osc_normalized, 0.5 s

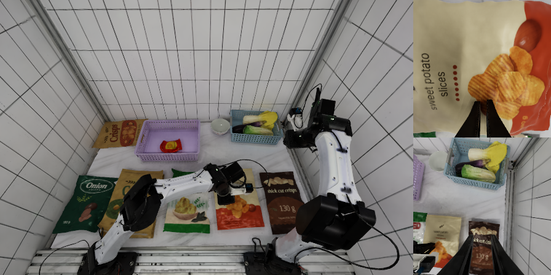R 384 -400 258, 50 4 -86, 7 -100 0, 32. L 237 -163 36, 2 -31 -95, -100 -4 -1, 6. Camera -54 -65 801, 65 0 -76, 0 -100 0

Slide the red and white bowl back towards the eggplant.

[0.000, 0.000, 0.000, 0.000, 0.000, 0.000, 0.32, 0.001, 0.003, -0.001, 0.000, 0.000, 0.003, 0.93]
